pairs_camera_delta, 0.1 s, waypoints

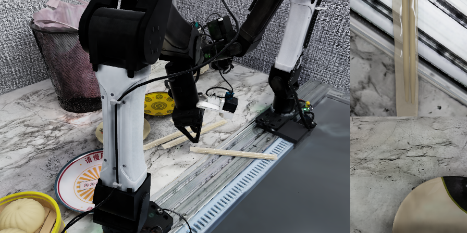R 50 -212 1074, -65 3 76, 67 -47 58, 94. L 51 43 744, 24 83 51, -16 55 -82, 39. Camera 516, 0 -82 -57

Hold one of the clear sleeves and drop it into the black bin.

R: position x=+0 y=+0 z=+0 | L: position x=+3 y=+9 z=+3 rotation rx=-0.2 ry=-0.4 rz=-0.4 grip=-1
